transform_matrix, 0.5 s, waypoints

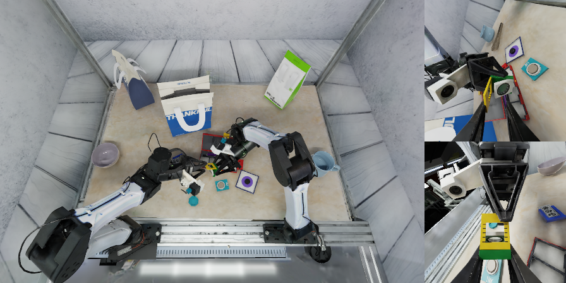R 229 -13 103, -57 78 -28, 80 43 -41, 36. L 230 38 128, 26 -87 -41, -54 22 -81, 31. Camera 0 0 850, 43 0 -90, 0 -100 0
right matrix: 0.198 0.800 -0.566 0.229 0.458 0.435 0.776 -0.013 0.867 -0.412 -0.280 0.103; gripper: 0.036
left matrix: -0.803 -0.537 0.259 0.230 -0.431 0.223 -0.875 0.038 0.412 -0.814 -0.410 0.128; gripper: 0.031

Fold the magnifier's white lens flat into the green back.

right matrix: 0.183 0.803 -0.568 0.229 0.469 0.436 0.768 -0.014 0.864 -0.406 -0.297 0.100; gripper: 0.000
left matrix: -0.799 -0.542 0.259 0.230 -0.435 0.224 -0.872 0.041 0.415 -0.810 -0.416 0.126; gripper: 0.030
